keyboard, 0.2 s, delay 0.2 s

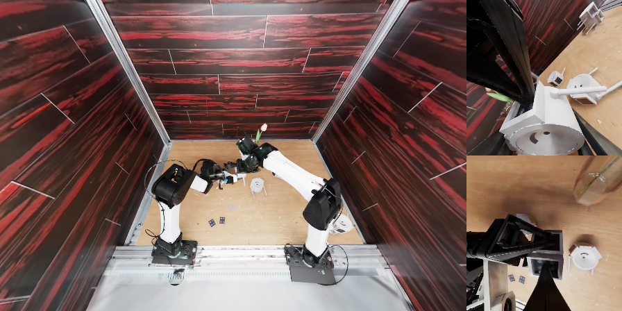R 43 619 403, -27 92 29, 96 23 18, 0. L 36 663 423, 98 5 19, 8 78 -62, 72. Camera 795, 0 78 63, 100 1 0

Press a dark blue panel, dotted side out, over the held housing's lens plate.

R> a2 f3 L> x41
